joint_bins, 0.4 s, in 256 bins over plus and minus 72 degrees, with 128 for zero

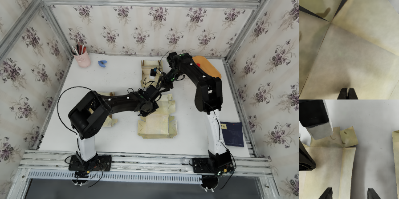R joints 20 142 126 -75 -40 -67, 404 -32 77, -22 61 -76, 97 4 -25, 39. L joints -46 109 66 -22 0 -72, 298 -1 20, 30 -28 -91, 39 -84 39, 0. Camera -118 15 832, 51 0 -86, 2 -100 1

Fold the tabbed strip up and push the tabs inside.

128 128 114 141 128 129 118 128 130 126 132 128 128 0
